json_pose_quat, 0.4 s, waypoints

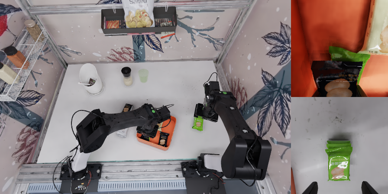R 241 -330 105, 12 -5 -99, -31 -95 0, 60. L 183 -27 35, 2 9 -100, -36 -93 -9, 41. Camera -91 -34 866, 52 1 -85, -2 -100 -2
{"right": {"position": [0.241, -0.330, 0.105], "rotation": [0.013, 0.985, -0.158, 0.065], "gripper": 0.060}, "left": {"position": [0.183, -0.027, 0.035], "rotation": [0.048, -0.982, 0.182, 0.000], "gripper": 0.041}}

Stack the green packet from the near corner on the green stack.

{"right": {"rotation": [0.013, 0.985, -0.157, 0.065]}, "left": {"position": [0.182, -0.025, 0.086], "rotation": [0.046, -0.982, 0.182, 0.000], "gripper": 0.039}}
